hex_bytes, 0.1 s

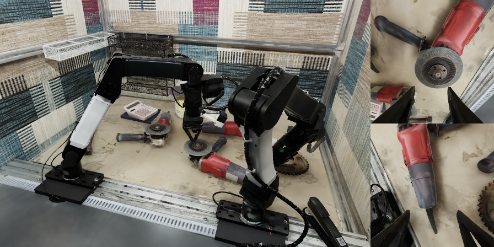R 250 517 644, -43 87 25, 71 15 69, 84. L 29 468 773, 3 100 6, -10 6 -99, 59. Camera 600, 0 48 88, 100 1 0

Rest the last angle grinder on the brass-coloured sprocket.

8377F281A7EB7EF7E80177BF79D79F81382F7CA5CE
